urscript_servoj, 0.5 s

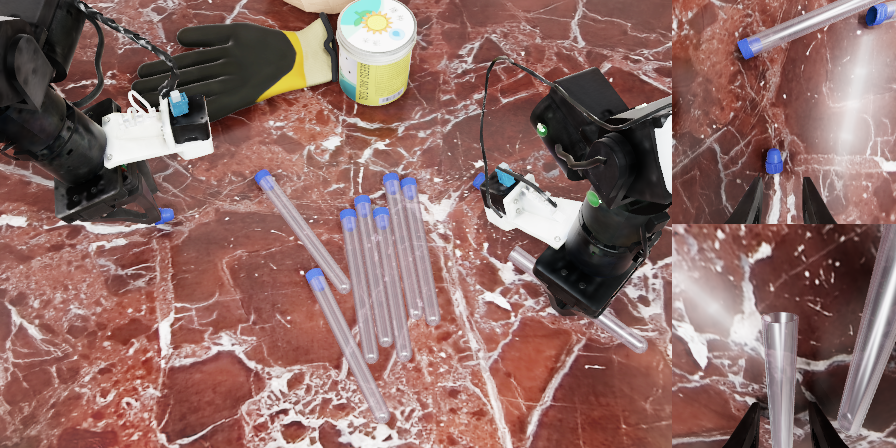R joints 24 90 42 -42 1 -24, 213 -216 14, 1 -1 -100, 74 -68 1, 34. L joints -10 97 55 -39 23 67, 292 188 52, 7 -41 -91, -98 -19 1, 29. Camera -121 11 708, 51 -1 -86, 0 -100 0
servoj([0.4152, 1.5745, 0.7321, -0.7259, 0.0106, -0.4246]) # right
rq_move(163) # right
servoj([-0.1677, 1.6848, 0.9574, -0.6885, 0.3929, 1.1662]) # left
rq_move(176) # left

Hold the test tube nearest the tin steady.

servoj([0.4178, 1.5745, 0.7294, -0.7259, 0.0058, -0.4185]) # right
rq_move(161) # right
servoj([-0.1680, 1.6726, 0.9493, -0.6800, 0.3981, 1.1661]) # left
rq_move(174) # left
